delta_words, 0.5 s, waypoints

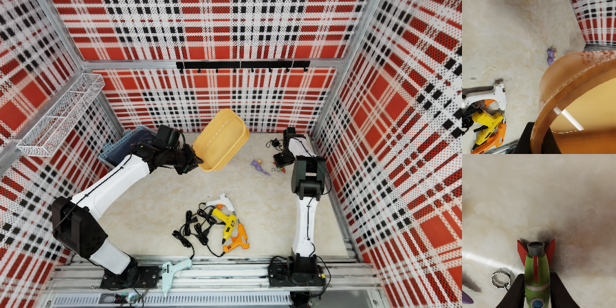R 258 863 636, -7 98 18, 93 0 38, 24. L -128 639 488, 59 71 38, 59 -70 40, 5. Camera 881, 0 77 64, 100 0 0

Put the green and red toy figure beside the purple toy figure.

R left 1 up 2 away 2 tipaway 1 close 24 L right 0 tipaway 0 close 5
